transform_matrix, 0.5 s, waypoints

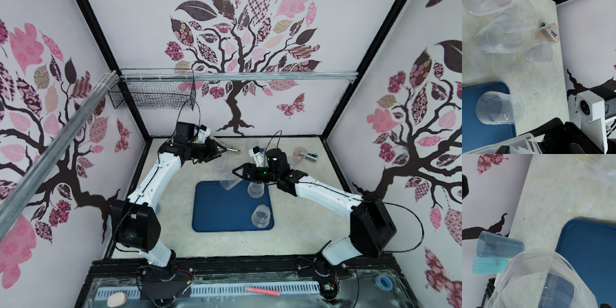R 322 15 213, 35 84 -42, 30 -53 -80, 69. L 383 91 282, 35 -80 -49, -14 -57 81, 37. Camera -132 69 878, 64 -2 -76, -3 -100 1
right matrix: 0.888 0.301 0.349 0.322 -0.150 -0.526 0.837 0.015 0.435 -0.795 -0.422 0.213; gripper: 0.069
left matrix: 0.926 -0.136 0.351 0.383 0.218 -0.566 -0.795 0.091 0.307 0.813 -0.495 0.282; gripper: 0.037

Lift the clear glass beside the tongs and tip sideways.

right matrix: 0.763 0.566 0.313 0.268 0.332 -0.758 0.561 0.022 0.555 -0.324 -0.766 0.188; gripper: 0.028
left matrix: 0.882 -0.274 0.383 0.422 -0.129 -0.923 -0.361 0.103 0.453 0.269 -0.850 0.244; gripper: 0.038
